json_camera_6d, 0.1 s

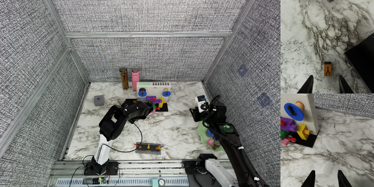R 340 101 779, -20 -25 95, 97 -20 15, 35. L -100 170 932, -62 17 76, 49 -67 55, 41. Camera 887, -1 -63 -78
{"right": {"position": [0.340, 0.101, 0.779], "rotation": [-0.153, -0.946, -0.286, 0.967, -0.202, 0.152], "gripper": 0.035}, "left": {"position": [-0.100, 0.170, 0.932], "rotation": [-0.609, -0.719, -0.335, 0.492, -0.673, 0.552], "gripper": 0.041}}

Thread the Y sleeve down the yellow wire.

{"right": {"position": [0.340, 0.101, 0.779], "rotation": [-0.154, -0.946, -0.286, 0.967, -0.203, 0.153], "gripper": 0.036}, "left": {"position": [-0.106, 0.172, 0.953], "rotation": [-0.626, -0.701, -0.341, 0.490, -0.694, 0.528], "gripper": 0.042}}
